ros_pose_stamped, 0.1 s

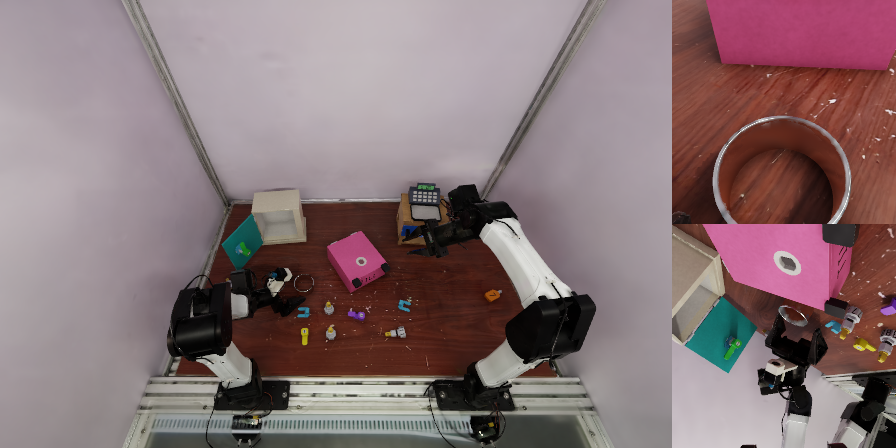R 330 -140 247, 14 74 -66, -84 -26 -47, 30. L 305 214 38, 48 -79 -40, -85 -53 2, 94. Camera -112 59 873, 64 1 -77, 0 -100 -2
right_pose: {position: {x: 0.3296, y: -0.1398, z: 0.2469}, orientation: {x: -0.781, y: 0.469, z: 0.141, w: 0.387}}
right_gripper: {position: 0.0299}
left_pose: {position: {x: 0.3048, y: 0.2140, z: 0.0377}, orientation: {x: 0.734, y: -0.400, z: 0.475, w: 0.276}}
left_gripper: {position: 0.0944}

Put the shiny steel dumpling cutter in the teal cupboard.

right_pose: {position: {x: 0.3297, y: -0.1400, z: 0.2468}, orientation: {x: -0.781, y: 0.469, z: 0.141, w: 0.387}}
left_pose: {position: {x: 0.3335, y: 0.2082, z: 0.0434}, orientation: {x: 0.727, y: -0.402, z: 0.498, w: 0.250}}
left_gripper: {position: 0.0955}
